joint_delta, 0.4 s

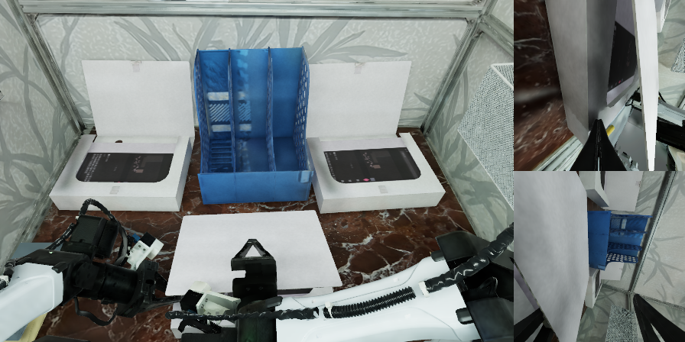R joints 91 98 64 -53 72 -6, 157 -2 172, 95 2 -32, 31 6 95, 94. L joints -7 58 20 -35 48 -23, 142 153 74, 7 -78 -63, 9 -62 78, 0. Camera -117 -1 707, 68 -1 -73, 0 -100 1

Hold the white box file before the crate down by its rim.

R502499499527497488499 L498520488542482493500
